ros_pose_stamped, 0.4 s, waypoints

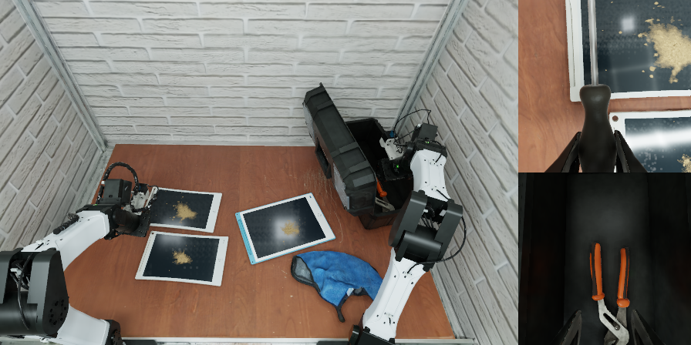R 503 -462 130, 50 11 -86, 21 -98 0, 46. L 339 305 63, 42 0 -91, -15 -99 -6, 30. Camera -122 -52 885, 63 0 -77, 0 -100 1
right_pose: {position: {x: 0.5033, y: -0.4620, z: 0.1301}, orientation: {x: -0.959, y: -0.103, z: -0.262, w: 0.028}}
right_gripper: {position: 0.0457}
left_pose: {position: {x: 0.3391, y: 0.3055, z: 0.0629}, orientation: {x: -0.974, y: 0.081, z: -0.212, w: 0.016}}
left_gripper: {position: 0.0301}

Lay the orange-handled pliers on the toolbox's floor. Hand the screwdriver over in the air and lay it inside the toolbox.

right_pose: {position: {x: 0.4782, y: -0.4438, z: 0.2111}, orientation: {x: -0.945, y: -0.126, z: -0.301, w: 0.025}}
right_gripper: {position: 0.0450}
left_pose: {position: {x: 0.3520, y: 0.2682, z: 0.0885}, orientation: {x: -0.930, y: 0.171, z: -0.323, w: 0.049}}
left_gripper: {position: 0.0000}
